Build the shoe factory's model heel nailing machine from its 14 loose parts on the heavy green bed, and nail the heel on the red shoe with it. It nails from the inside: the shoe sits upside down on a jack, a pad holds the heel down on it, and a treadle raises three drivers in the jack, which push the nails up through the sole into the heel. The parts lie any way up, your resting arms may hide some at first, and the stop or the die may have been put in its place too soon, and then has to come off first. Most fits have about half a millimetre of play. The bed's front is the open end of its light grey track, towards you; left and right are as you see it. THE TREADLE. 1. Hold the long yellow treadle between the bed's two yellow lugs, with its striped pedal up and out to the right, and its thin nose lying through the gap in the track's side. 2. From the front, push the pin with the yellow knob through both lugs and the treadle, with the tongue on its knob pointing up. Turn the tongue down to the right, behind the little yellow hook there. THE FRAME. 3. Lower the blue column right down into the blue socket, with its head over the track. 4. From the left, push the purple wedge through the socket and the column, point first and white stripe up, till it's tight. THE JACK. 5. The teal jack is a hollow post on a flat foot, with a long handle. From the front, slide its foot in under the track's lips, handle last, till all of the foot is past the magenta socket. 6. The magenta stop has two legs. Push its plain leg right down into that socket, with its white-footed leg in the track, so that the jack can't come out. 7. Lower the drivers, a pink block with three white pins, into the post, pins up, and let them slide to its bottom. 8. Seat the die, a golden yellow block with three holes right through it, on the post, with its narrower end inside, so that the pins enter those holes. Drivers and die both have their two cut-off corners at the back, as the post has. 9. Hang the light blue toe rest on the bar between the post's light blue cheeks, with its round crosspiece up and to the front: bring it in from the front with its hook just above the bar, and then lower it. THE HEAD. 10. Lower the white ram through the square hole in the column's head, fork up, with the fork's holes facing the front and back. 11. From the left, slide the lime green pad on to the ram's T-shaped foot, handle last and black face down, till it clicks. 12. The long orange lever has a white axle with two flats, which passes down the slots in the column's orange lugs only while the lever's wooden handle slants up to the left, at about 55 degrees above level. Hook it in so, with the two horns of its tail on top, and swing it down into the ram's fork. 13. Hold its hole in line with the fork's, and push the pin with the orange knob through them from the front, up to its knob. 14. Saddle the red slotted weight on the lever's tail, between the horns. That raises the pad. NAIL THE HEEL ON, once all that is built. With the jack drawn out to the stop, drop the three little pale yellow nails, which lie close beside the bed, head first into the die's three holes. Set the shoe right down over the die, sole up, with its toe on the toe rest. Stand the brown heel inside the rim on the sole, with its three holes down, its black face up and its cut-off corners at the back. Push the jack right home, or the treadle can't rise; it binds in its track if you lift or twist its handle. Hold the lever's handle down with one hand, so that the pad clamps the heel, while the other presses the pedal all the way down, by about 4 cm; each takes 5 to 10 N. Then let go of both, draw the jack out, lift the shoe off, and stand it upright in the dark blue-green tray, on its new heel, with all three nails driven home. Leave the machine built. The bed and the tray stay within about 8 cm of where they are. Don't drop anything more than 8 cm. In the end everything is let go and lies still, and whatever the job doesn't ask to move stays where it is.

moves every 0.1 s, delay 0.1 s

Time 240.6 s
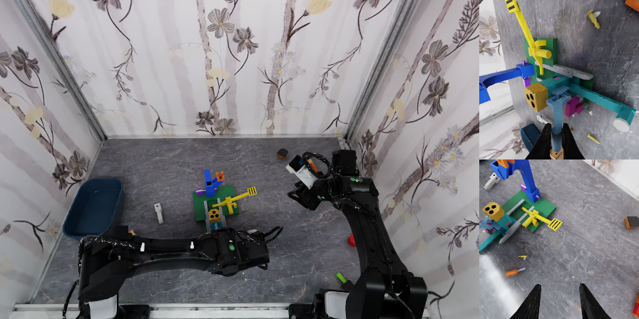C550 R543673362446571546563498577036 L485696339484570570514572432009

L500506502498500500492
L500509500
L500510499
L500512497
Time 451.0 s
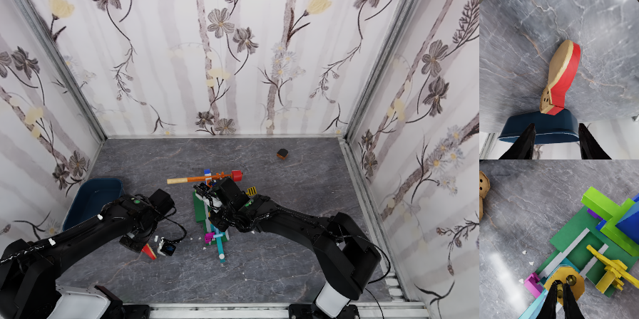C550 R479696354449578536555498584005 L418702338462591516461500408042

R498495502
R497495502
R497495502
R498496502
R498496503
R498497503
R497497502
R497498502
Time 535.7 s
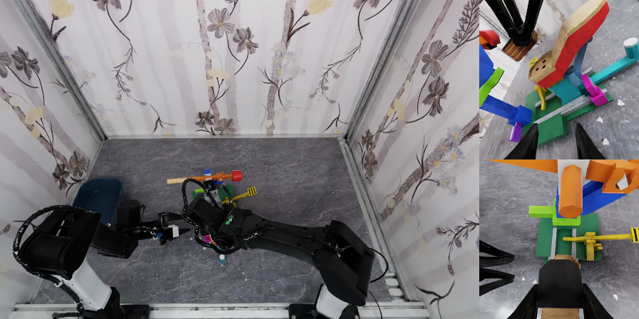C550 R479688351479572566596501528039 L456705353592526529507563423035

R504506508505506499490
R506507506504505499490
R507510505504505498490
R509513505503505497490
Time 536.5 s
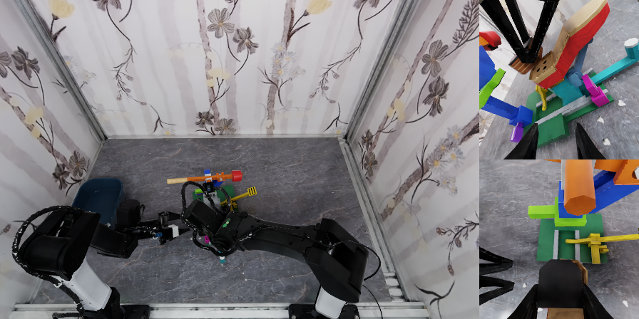C550 R477692352479570568596503526039 L456705353592525529507563423035

R509506504503504497490
R510506504503504497490
R510506504503504496490
R509505503503504497490
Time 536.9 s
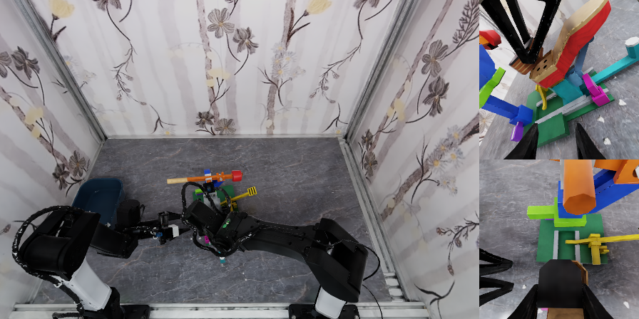C550 R478692353480570569597503526039 L456705353592526529507563423035

R506502503502503498490
R504501502
hold
hold
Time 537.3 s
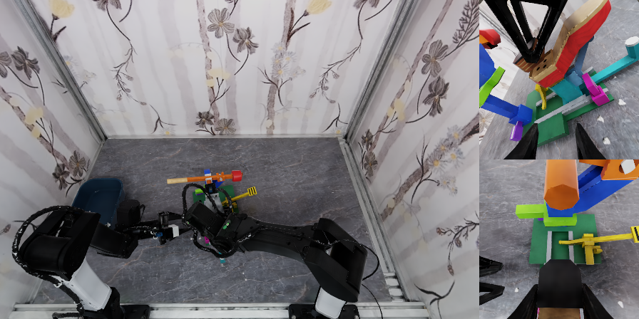C550 R479693353483569571597500523039 L456705353592526530507563423035

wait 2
R500503499500501500490
R500506499501502500490
R500506499
R499504499
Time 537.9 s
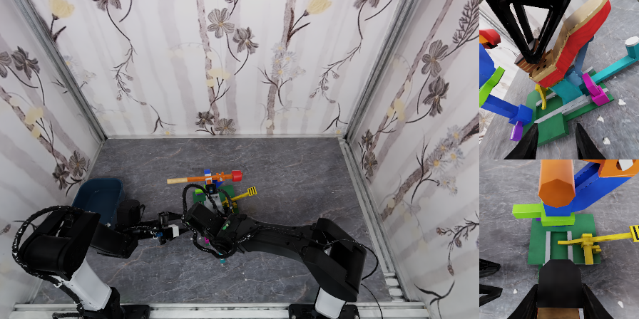C550 R480694353484568571598500522039 L456705353592526530507563423035

R499501500
hold
hold
R499501500
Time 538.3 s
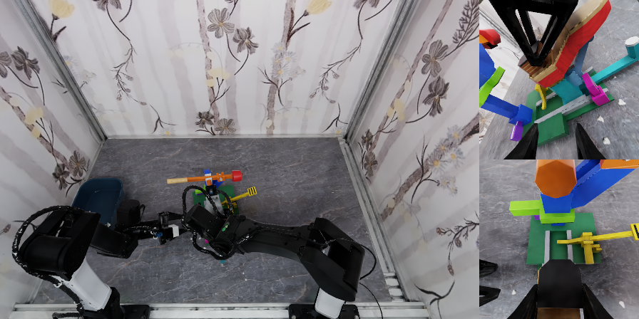C550 R480695353485568572598500521039 L456705353592526530507563423035

hold
R499502499
R500502499
hold
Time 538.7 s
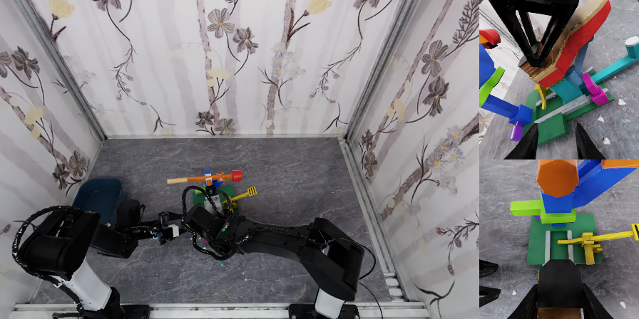C550 R479695353485568572598500521039 L456705353592526530507563423035

R500501500
R500501500
R500502500
R500502500
R500502500
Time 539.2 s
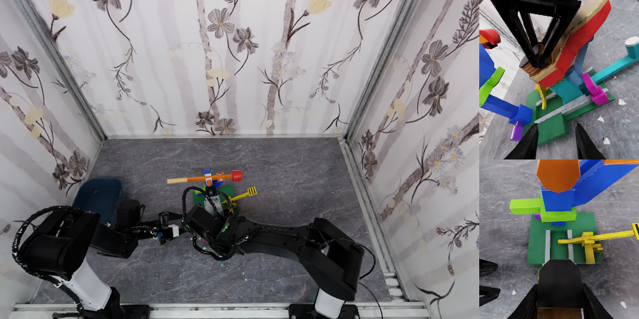C550 R479696353485568572598500521039 L456705353592526530507563423035

hold
R500502500
R500502500
hold
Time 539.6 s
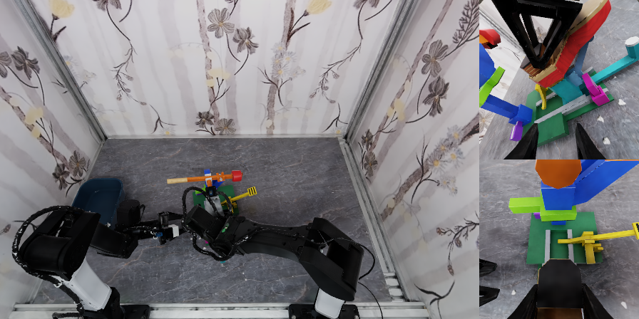C550 R479696353485568572598500521039 L456705353592526530507563423035

hold
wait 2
R500501500500500500516
R500501500500500500516
R500501500500500500515
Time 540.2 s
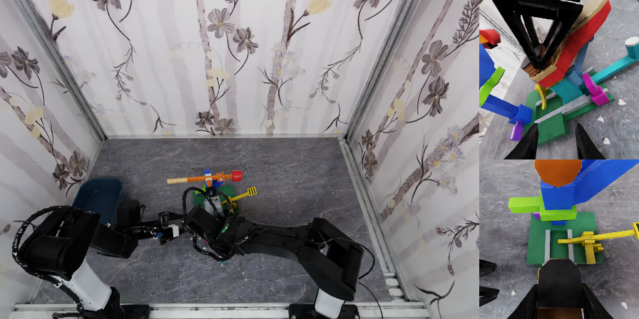C550 R479697353485568572598500521046 L456705353592526530507563423035

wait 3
R502490495
R503480490
R505466482500500502500
R507451478501500504500
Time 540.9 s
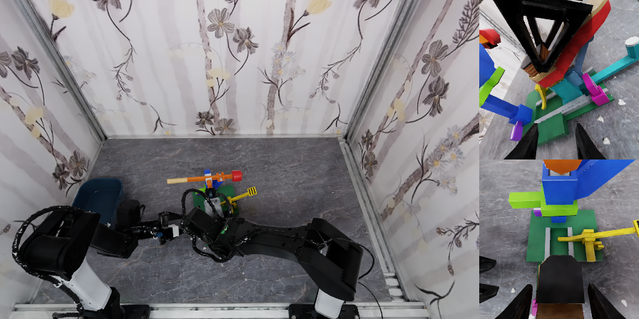C550 R480697351485568572598499521054 L456705353592526529507563423035

R510442468502498511489
R514443460502497515489
R518465455499496516470
R520489454497496514475
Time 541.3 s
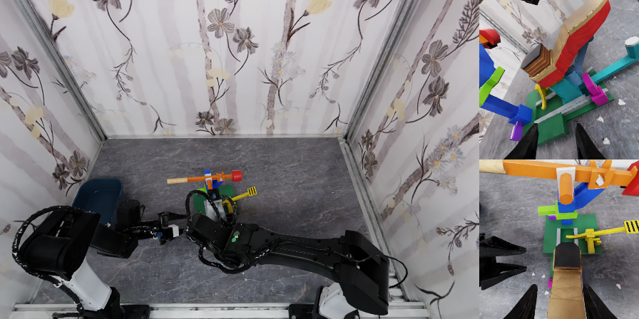C550 R480681341474564573596510526038 L456705353592526529507563423035

R517506460495496511487
R512516464495496511480
R507517468495495513480
R504518470495495514494
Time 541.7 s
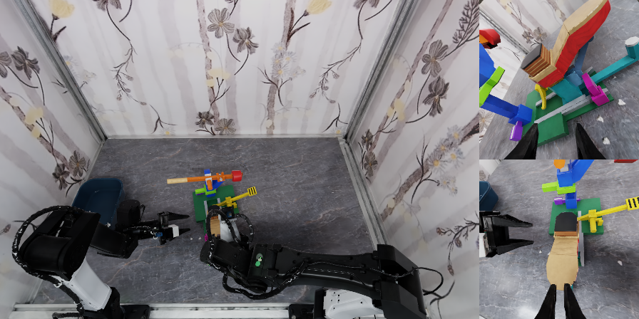C550 R487685327465563569593519530003 L456705353592526529507563423035

R501520473494495514500
R498522475493495514500
R497524477493495513500
R497526479493495511500
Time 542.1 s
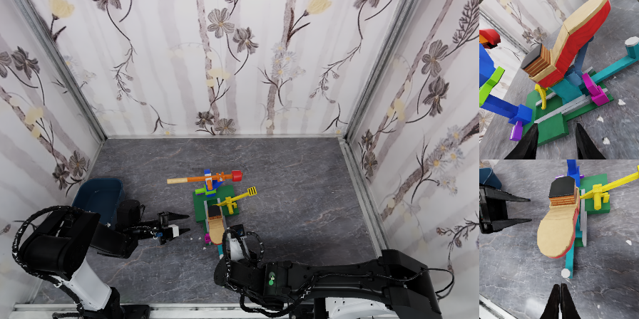C550 R491695319458564565591527533000 L456705353592526529507563422035

R496527481494495510500
R495524484494495510500
R491523492495496508500
R487519498496496507500
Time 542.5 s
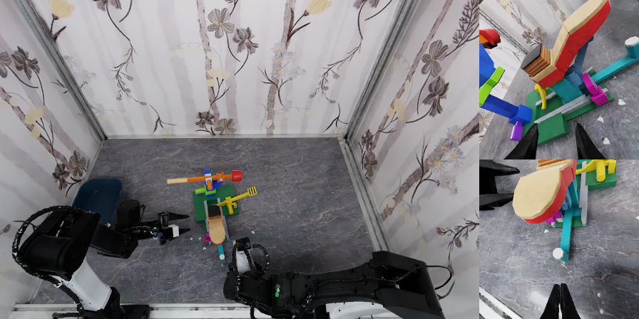C550 R493707314453565561588532534000 L456705353592526529507563422035

R484515501497497506500
R485509501498497506500
R485504503498497506500
R486502504499497505500
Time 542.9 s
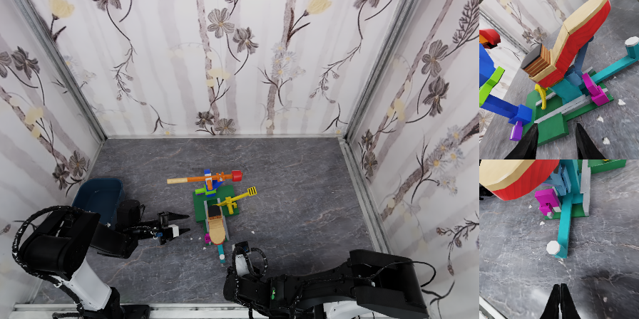C550 R492714314452565559588534534000 L456705353592526529507563422035

R487501505499497504500
R488502504499496503500
R489502503499496502500
R489502503499496502500
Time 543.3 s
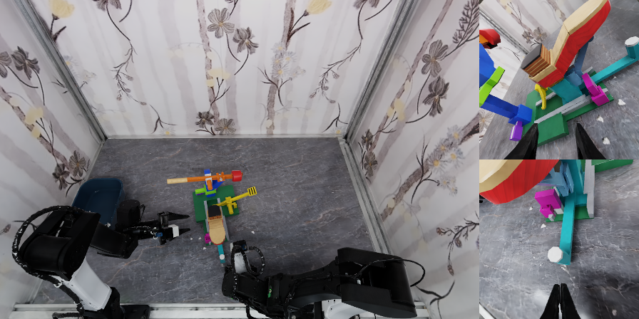C550 R489716316451564559587536533000 L456705353592526529507563422035

R489502502500496502500
R490500502500497502500
R492497500500497502500
R493496500499497502500
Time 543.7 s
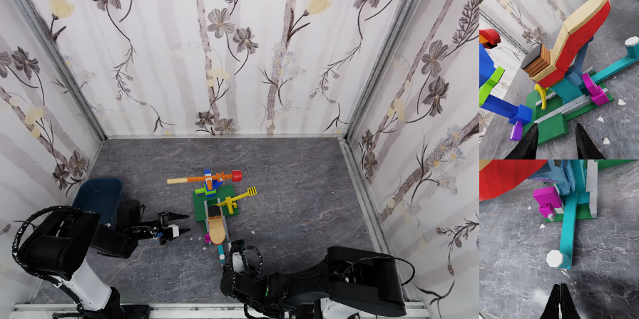C550 R488718317451564558587536534000 L456705353592526529507563422035

R494495500499497502500
R494495500499497502500
R494495499499497502500
R494495499500497502500
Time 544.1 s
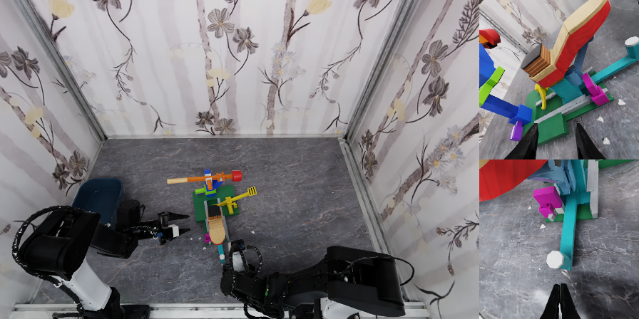C550 R488718317450565558587537534000 L456705353592526529507563422035

R495495500
R496495500
R497496500
R498497500
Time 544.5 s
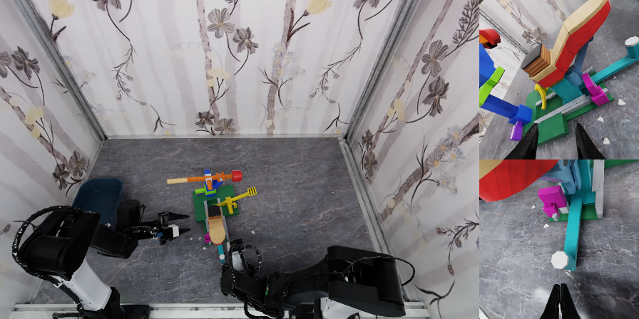C550 R487717317448564556586537536000 L456705353592526529507563422035

R498498500
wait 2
R499499503
R498499506
R498499508
R497499508
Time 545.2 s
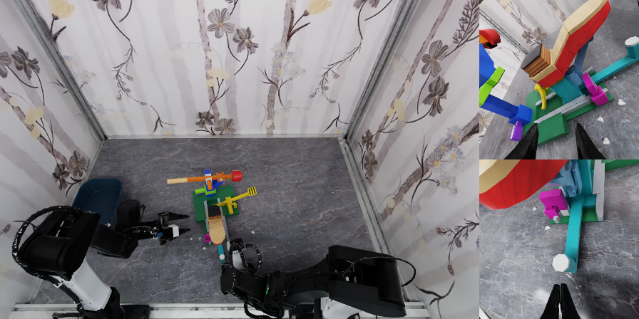C550 R487717318448564557585538536000 L456705353592526529507563422035

R497500506
R498501505
R498503505
R499504505
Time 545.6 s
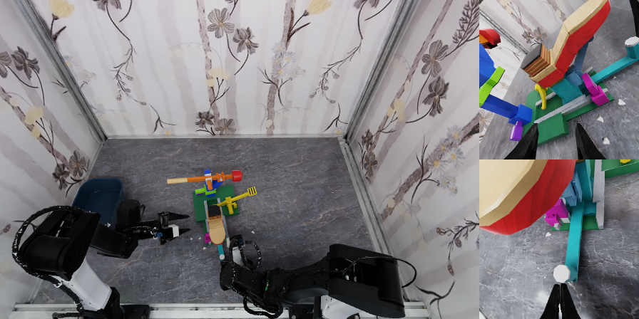C550 R486715320447563557585539536000 L456705353592526529507563422035

R498504506
R497503507
R497503509
R497502511
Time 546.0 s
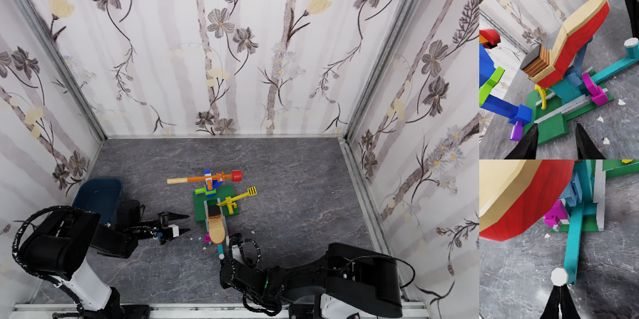C550 R486716321447564556585539536000 L456705353592526529507563422035

R497501511
R497501511
R497500511
R496500511
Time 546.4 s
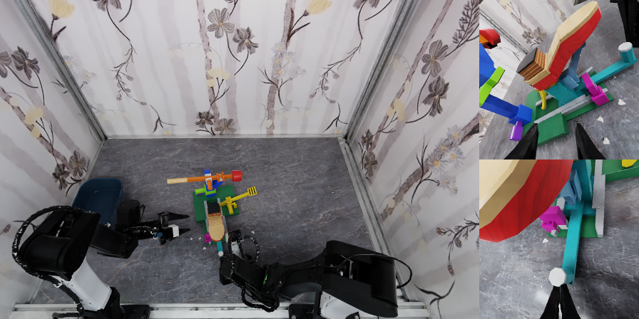C550 R486716324447564556585538536000 L456705353592526529507563422035

R496500512
R496500513
R495499512
R495498512
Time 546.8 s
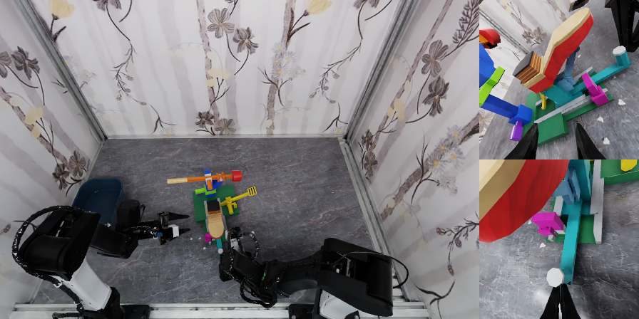C550 R485717326448565555585538536000 L456705353592526529507563422035

R495498512
R495498512
R494498513
R495499513
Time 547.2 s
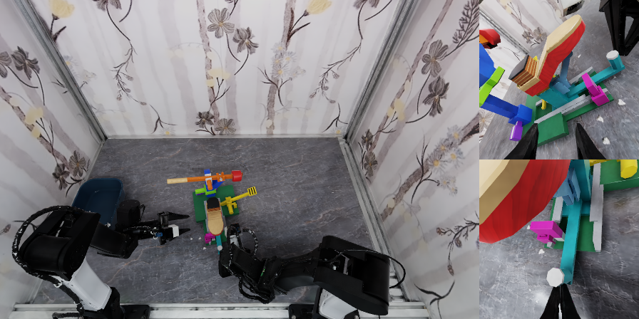C550 R485717329448565555585538536000 L456705353592526529507563422035

R495499513502501501500
R495498513
R494498513
R495498513
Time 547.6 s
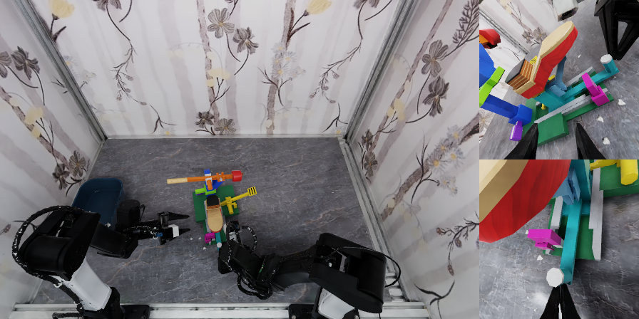C550 R484717331448565555585538536000 L456705353592526529507563422035

R494498513
R495498513
R495498512
R495498513
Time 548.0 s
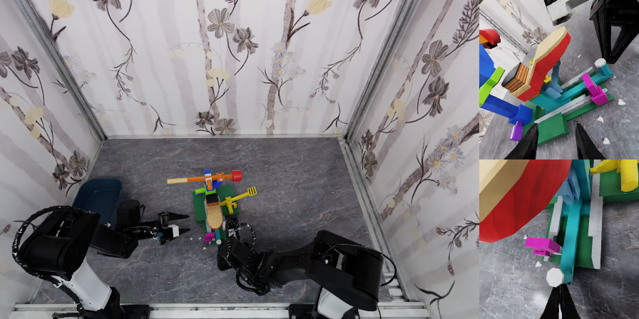C550 R484717334448565556586537536000 L456705353592526529507563422035

R494498513
R494498513
R495498513
R495497514
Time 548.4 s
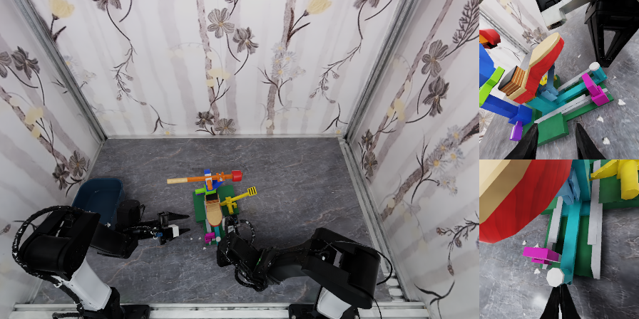C550 R483717336448565556586537536000 L456705353592526529507563422035

R495498511
R495497511502502501500
R496496510502502502500
R496495512503502502500
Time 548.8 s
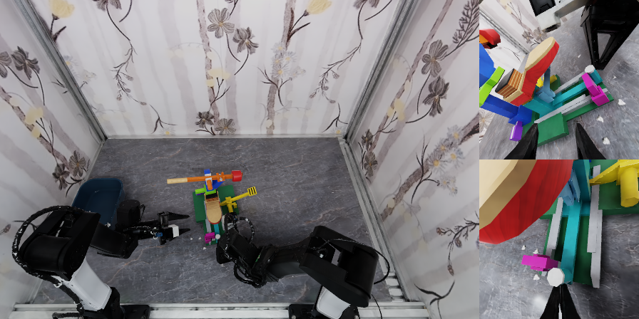C550 R483716338448565556586538536000 L456705353592526529507563422035

R496494514503503502500
R496494512503503502500
R496495510503502502500
R497496508503502502500
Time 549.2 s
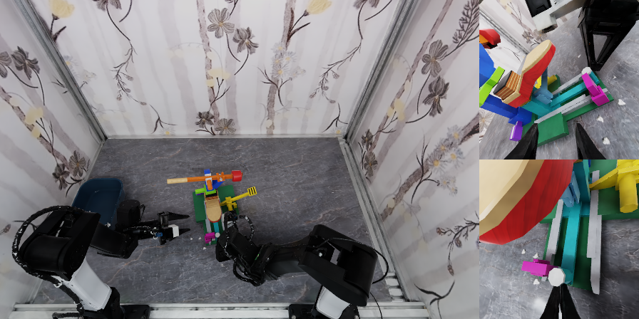C550 R482716340448564557586538535000 L456705353592526529507563422035

R497496508502502502500
R497496508502502502500
R497496508502502502500
R497496507502502502500
R497496505502502501500
R498496505
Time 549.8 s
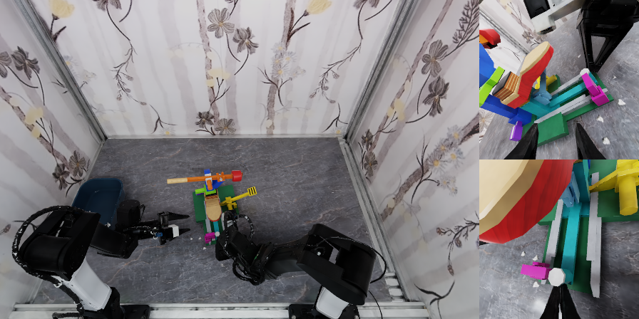C550 R482716341449564557586538535000 L456705353592526529507563422035

R500500500500500500500
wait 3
R505494493 L499486498501499500500
R509489486 L498473495501498501500
R514483476499499500500 L498461497500495502500
R520481468497498498500 L498461500495493504500
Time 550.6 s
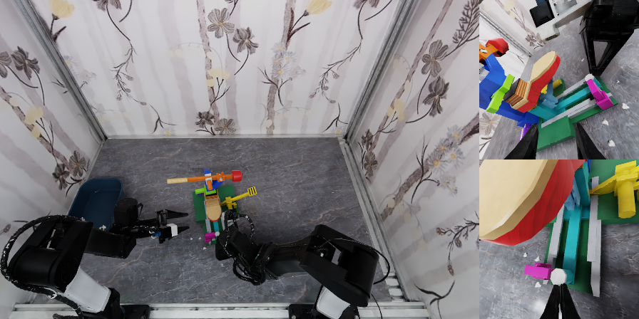C550 R482713341447562558585539536000 L456698353592524531508567426035

R525493463494497495500 L497471503490491505500
R525508461489494490500 L497472506486490506489
R524519460484491486500 L495472506484489506489
R520522458482488485500 L495470505483489507494
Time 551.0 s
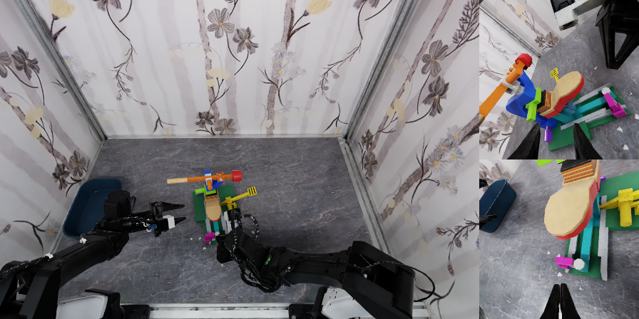C550 R484701334442557558581543539000 L455683353589526537510567427028

R515516457479486486500 L493468502482489508493
R511508458478486488500 L493469499481488509493
R510504459478486489500 L491470496481488509500
R515499458474486490500 L488466492479486511492
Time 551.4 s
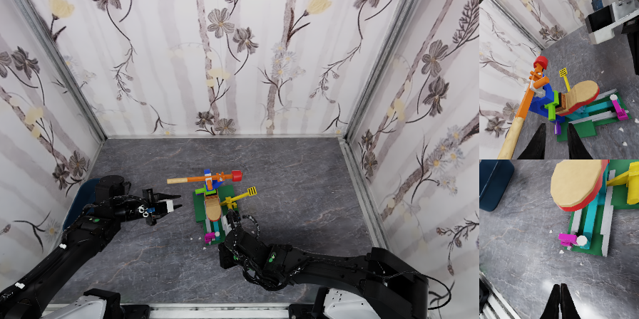C550 R485700327441568544580543542000 L455669354584535541513560421019

R519494457470487489500 L485462489476485512492
R524482461466490491500 L484462488475484514493
R526473463464492492500 L482467486474484515500
R530473467465496493500 L483486491473485516500
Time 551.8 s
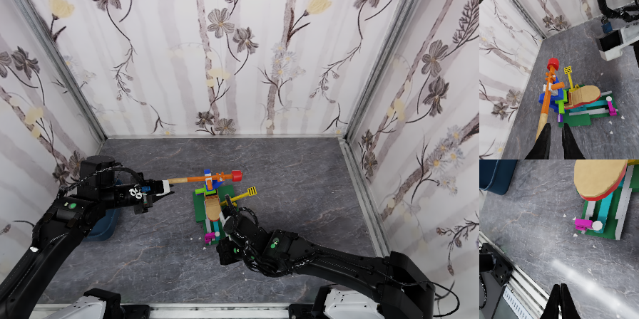C550 R485690323439575525577550540000 L452650353576547545518550416009

R532475468466498494500 L484498496473487516500
R532480469468499494500 L485505499476489515500
R531480472469501495500 L488507507479490514500
R529477476470503497500 L491507513481491514500
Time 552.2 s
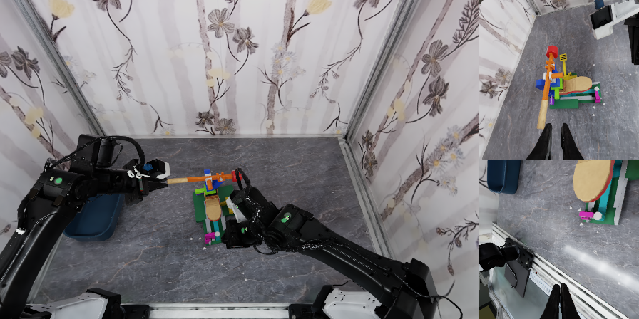C550 R490675324438577511577558527000 L449645353564565540522534409008

R528476479471505498500 L494507518483492513500
R528477481471506498500 L497515525484493513500
R527476481472507499500 L499521528486494512500
R525477482472507500500 L501524530487494511500
